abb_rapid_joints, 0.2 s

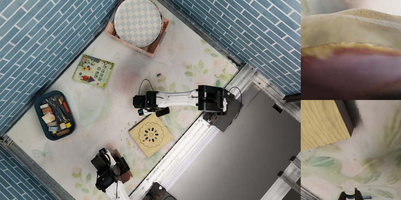R joints 36 111 79 -73 -5 -21, 232 -124 61, -26 -7 -96, 79 -59 -17, 11. L joints -12 86 60 -65 0 7, 238 251 98, -2 1 -100, -34 -94 0, 74. Camera 239 -26 1283, 6 -7 -100, -80 -60 0
T_ROB_R: MoveAbsJ [35.5,111.3,78.9,-73.5,-5.3,-20.6], vmax, fine, tool0;
T_ROB_R: g_MoveTo 11.5;
T_ROB_L: MoveAbsJ [-12.4,85.5,59.7,-65.5,0.2,7.3], vmax, fine, tool0;
T_ROB_L: g_MoveTo 74.3;

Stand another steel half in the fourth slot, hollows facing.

T_ROB_R: MoveAbsJ [33.6,108.4,75.7,-67.9,-14.2,-33.3], vmax, fine, tool0;
T_ROB_R: g_MoveTo 8.7;
T_ROB_L: g_MoveTo 34.0;
